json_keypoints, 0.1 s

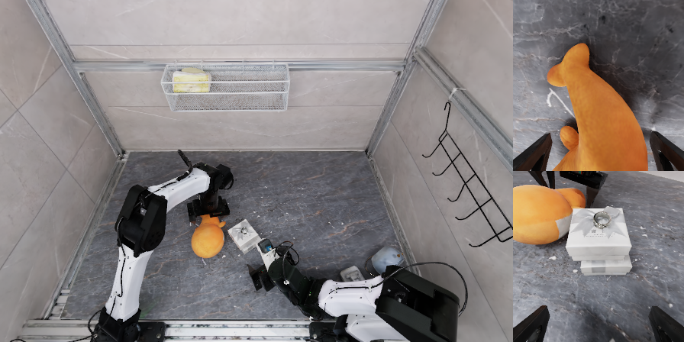R 203 -73 67, 70 49 -51, 58 -82 1, 94. L 367 125 35, -4 17 -98, 31 -93 -17, 94. Camera -129 -57 880, 65 0 -76, 0 -100 0
{"right": {"points": [118.7, -132.0, 128.0, 170.4, -26.5, 66.2, 236.0, -119.5, 67.0]}, "left": {"points": [371.8, 104.2, 153.4, 385.2, 71.7, 25.3, 349.7, 178.0, 45.2]}}

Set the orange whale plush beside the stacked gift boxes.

{"right": {"points": [118.7, -132.2, 127.8, 170.3, -26.4, 66.0, 236.3, -120.1, 66.8]}, "left": {"points": [371.9, 100.6, 182.3, 385.5, 67.9, 54.1, 349.7, 174.9, 74.3]}}
